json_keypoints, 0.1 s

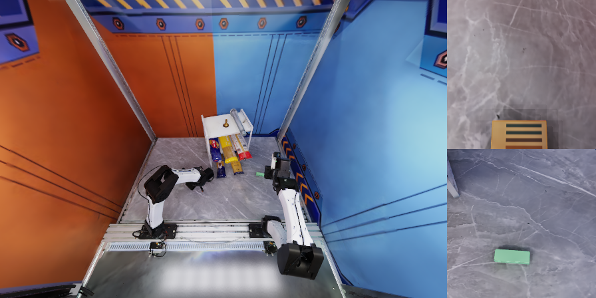R 285 -346 210, 72 -10 -69, -14 -99 0, 49. L 307 182 22, 37 59 -71, 84 -55 -1, 28. Camera -127 -67 890, 65 0 -76, -1 -100 -1
{"right": {"points": [198.6, -333.4, 292.7, 289.8, -311.2, 210.3, 280.4, -379.8, 210.5]}, "left": {"points": [262.6, 111.2, 108.0, 327.6, 169.1, 22.0, 287.2, 195.3, 22.6]}}

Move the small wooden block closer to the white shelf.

{"right": {"points": [198.6, -333.2, 292.6, 289.8, -310.9, 210.1, 280.2, -380.0, 210.3]}, "left": {"points": [262.2, 110.9, 106.8, 314.7, 175.7, 20.0, 298.0, 186.6, 20.3]}}
